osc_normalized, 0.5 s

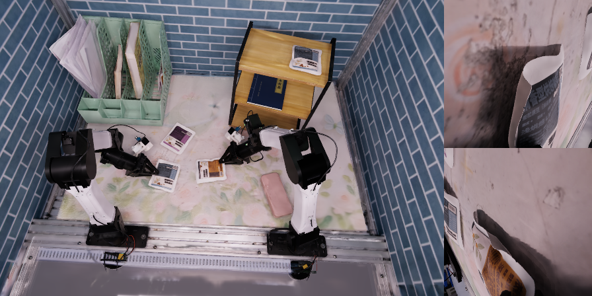R 296 -41 21, -19 77 -61, 13 -60 -79, 13. L 234 216 20, -6 -77 -63, -4 -63 77, 12. Camera -164 -33 959, 48 0 -87, 4 -100 3

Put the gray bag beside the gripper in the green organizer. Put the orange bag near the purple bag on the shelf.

[0.001, 0.005, 0.030, 0.026, 0.000, 0.006, 1.00, 0.000, -0.001, 0.012, -0.002, -0.008, 0.007, 1.00]
